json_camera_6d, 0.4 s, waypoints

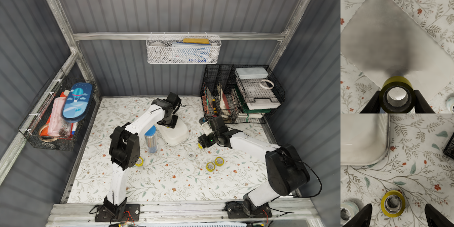R 196 140 941, -27 15 95, 85 -43 31, 71. L -8 60 949, 7 35 93, 95 26 -17, 45. Camera 889, 0 -63 -77
{"right": {"position": [0.196, 0.140, 0.941], "rotation": [-0.453, -0.891, 0.015, 0.849, -0.427, 0.311], "gripper": 0.071}, "left": {"position": [-0.008, 0.060, 0.949], "rotation": [0.303, -0.899, 0.317, 0.950, 0.260, -0.172], "gripper": 0.045}}

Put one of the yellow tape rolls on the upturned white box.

{"right": {"position": [0.199, 0.160, 0.940], "rotation": [-0.464, -0.882, 0.081, 0.849, -0.416, 0.327], "gripper": 0.070}, "left": {"position": [0.001, 0.059, 0.955], "rotation": [0.294, -0.907, 0.300, 0.950, 0.242, -0.198], "gripper": 0.000}}
